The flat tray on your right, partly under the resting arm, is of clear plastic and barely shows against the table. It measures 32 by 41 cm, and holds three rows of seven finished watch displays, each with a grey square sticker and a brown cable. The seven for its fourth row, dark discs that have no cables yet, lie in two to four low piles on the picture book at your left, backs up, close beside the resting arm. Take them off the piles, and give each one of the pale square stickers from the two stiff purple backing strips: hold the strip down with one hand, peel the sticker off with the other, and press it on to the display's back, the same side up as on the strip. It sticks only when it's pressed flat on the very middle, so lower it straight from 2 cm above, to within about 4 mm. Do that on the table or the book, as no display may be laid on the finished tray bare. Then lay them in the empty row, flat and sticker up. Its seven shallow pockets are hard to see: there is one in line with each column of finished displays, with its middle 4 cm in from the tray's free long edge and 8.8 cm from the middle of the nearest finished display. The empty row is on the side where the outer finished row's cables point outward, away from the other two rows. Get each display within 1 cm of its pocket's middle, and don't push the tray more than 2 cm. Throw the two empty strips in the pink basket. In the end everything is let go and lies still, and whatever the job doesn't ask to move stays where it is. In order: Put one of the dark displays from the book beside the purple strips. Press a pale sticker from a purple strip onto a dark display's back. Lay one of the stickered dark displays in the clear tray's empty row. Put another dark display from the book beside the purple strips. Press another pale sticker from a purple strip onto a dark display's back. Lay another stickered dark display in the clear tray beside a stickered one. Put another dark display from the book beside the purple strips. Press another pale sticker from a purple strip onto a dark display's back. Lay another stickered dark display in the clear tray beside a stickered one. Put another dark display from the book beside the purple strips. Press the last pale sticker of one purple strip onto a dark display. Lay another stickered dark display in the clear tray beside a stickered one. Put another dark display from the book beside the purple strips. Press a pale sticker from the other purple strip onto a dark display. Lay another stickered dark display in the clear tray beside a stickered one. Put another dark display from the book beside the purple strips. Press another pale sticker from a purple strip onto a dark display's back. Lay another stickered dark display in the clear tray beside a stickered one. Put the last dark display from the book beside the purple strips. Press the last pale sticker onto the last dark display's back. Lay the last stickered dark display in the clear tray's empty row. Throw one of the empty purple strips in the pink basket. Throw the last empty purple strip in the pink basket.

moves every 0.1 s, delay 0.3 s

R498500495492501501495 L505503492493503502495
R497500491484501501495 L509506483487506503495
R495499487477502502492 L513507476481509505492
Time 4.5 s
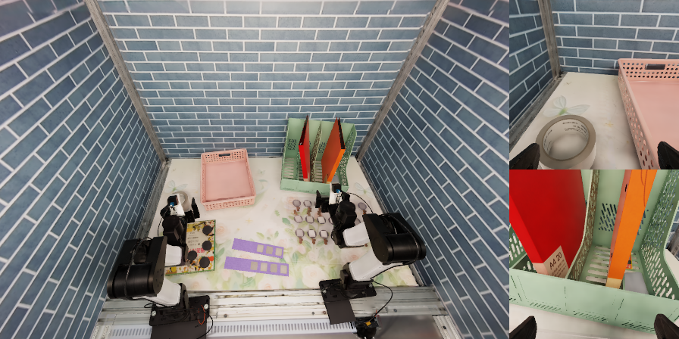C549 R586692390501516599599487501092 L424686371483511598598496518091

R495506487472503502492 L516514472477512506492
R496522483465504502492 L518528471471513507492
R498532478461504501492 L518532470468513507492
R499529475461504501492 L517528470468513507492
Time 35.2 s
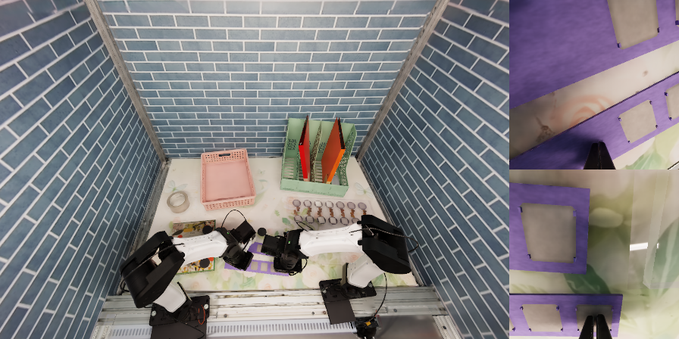C549 R532721311500600500600500492001 L493721316528596497586473456000

R504507500 L494508497
R504507500 L494508497
R504508500 L494508497
R504507500501501502500 L494508497
R503506500501501506500 L494508497
R503506500502500509500 L494508497
R503506500502500510500 L494508497
R503503500501500507500 L494508497
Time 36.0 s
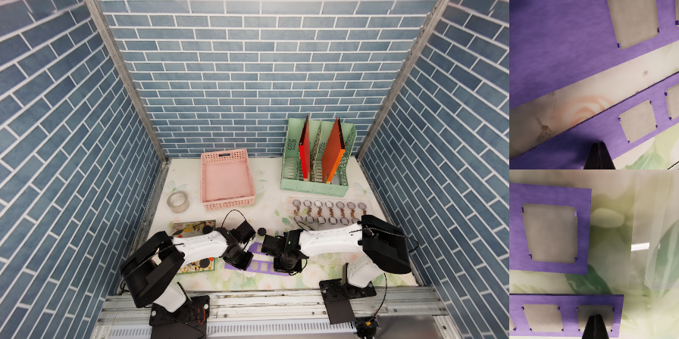C549 R532721311498600501600502492000 L493721316528596497586473456000

R503501500 L494508497
R503495500500500497500 L494508497
R502490500500500494500 L493508497
R502482500499500489500 L494508497
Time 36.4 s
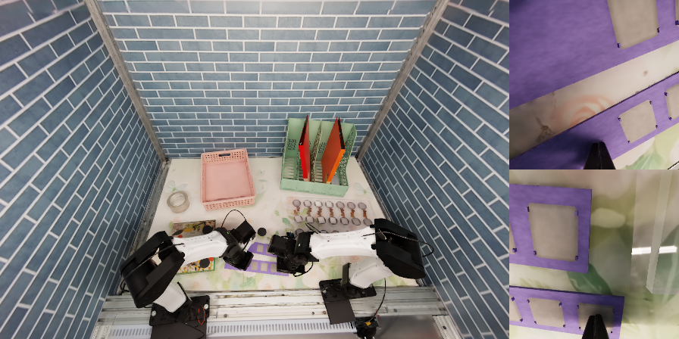C549 R532721311487599502599513492000 L493721316528596497586473456000

R500475501499500485500 L494508497
R500479502500500488500 L494508497
R505487500501500491500 L494508497
R510495498502500494500 L494508497
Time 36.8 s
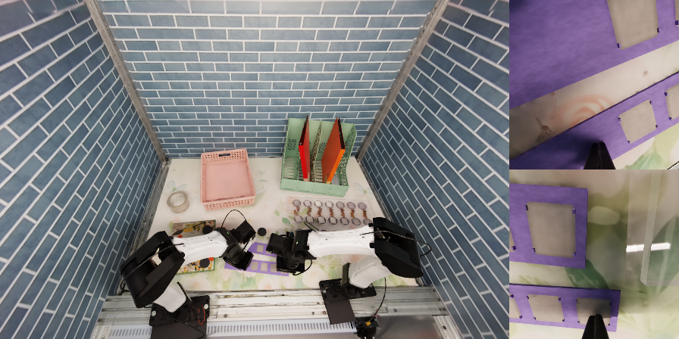C549 R532719311493600500599507492000 L493721316528596497585473455000

R508496499502500496500 L494508497
R503496500502500498500 L493508497
R502496500 L493508497
R501496500 L494508497
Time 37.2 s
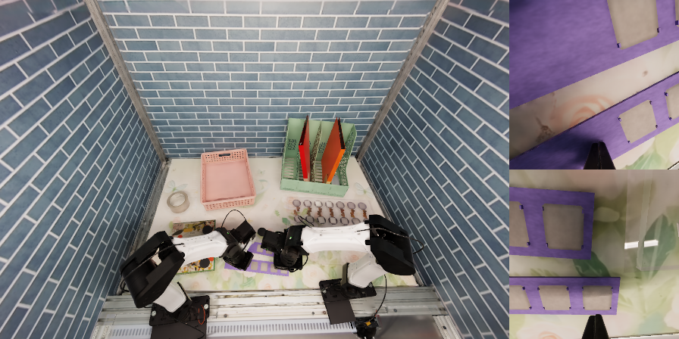C549 R532716312500600499600500492000 L493721316528596497585473455000

R499496501 L494508497
R497496502 L494508497
R496496502 L494508497
R496497501 L494508497
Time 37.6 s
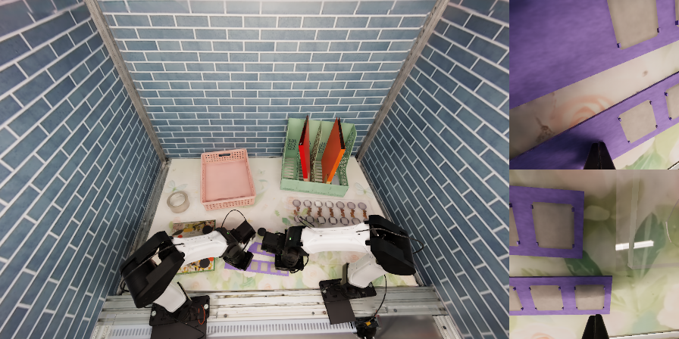C549 R534716311503600500600497492000 L493721316528596497585473455000

R498498500 L494508497
L494508497
L494508497
L493508497
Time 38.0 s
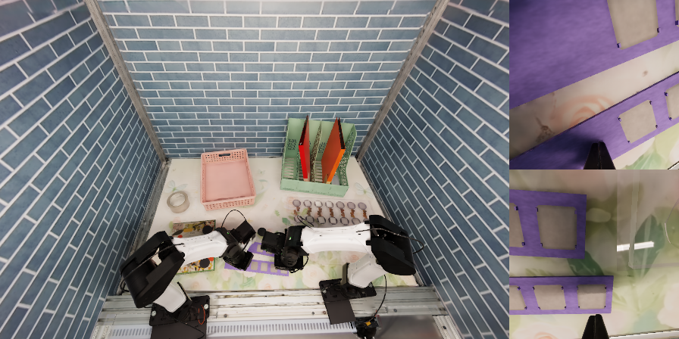C549 R533715312502600501600498492000 L493721316528596497585473455000

R500501500500500500535 L494508497
R500501500500500500535 L494508497
R500500500500500500521 L494508497
L493508497
